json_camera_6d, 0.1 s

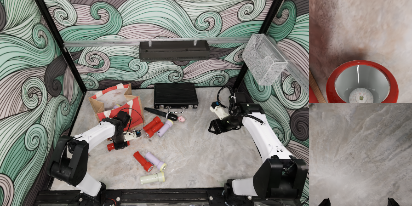R 305 128 820, -27 40 88, 91 -18 36, 58. L -186 230 913, -5 54 84, 34 80 -49, 39. Camera 879, -3 -66 -75
{"right": {"position": [0.305, 0.128, 0.820], "rotation": [-0.301, -0.900, 0.317, 0.915, -0.178, 0.363], "gripper": 0.058}, "left": {"position": [-0.186, 0.230, 0.913], "rotation": [0.938, -0.266, 0.222, 0.343, 0.801, -0.490], "gripper": 0.039}}

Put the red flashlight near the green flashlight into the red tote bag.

{"right": {"position": [0.305, 0.128, 0.820], "rotation": [-0.301, -0.900, 0.316, 0.914, -0.178, 0.364], "gripper": 0.059}, "left": {"position": [-0.185, 0.178, 0.853], "rotation": [0.876, -0.396, 0.274, 0.479, 0.774, -0.413], "gripper": 0.018}}
